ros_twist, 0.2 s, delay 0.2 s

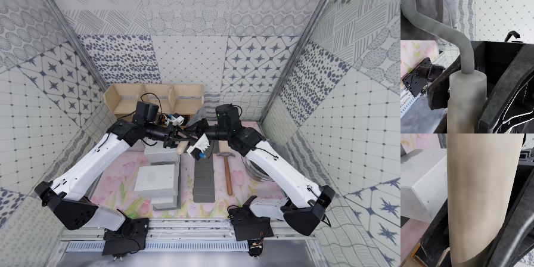R 272 -27 382, 36 87 -35, 12 33 94, 27. L 233 -25 381, -21 -93 -29, -9 -27 96, 29. Camera -75 -44 804, 63 -6 -78, -10 -100 0

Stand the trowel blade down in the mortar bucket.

right_twist: {linear: {x: 0.002, y: -0.001, z: -0.009}, angular: {x: -0.04, y: 0.01, z: -0.02}}
right_gripper: {position: 0.000}
left_twist: {linear: {x: -0.025, y: 0.012, z: 0.068}, angular: {x: -0.15, y: -0.09, z: -0.07}}
left_gripper: {position: 0.041}
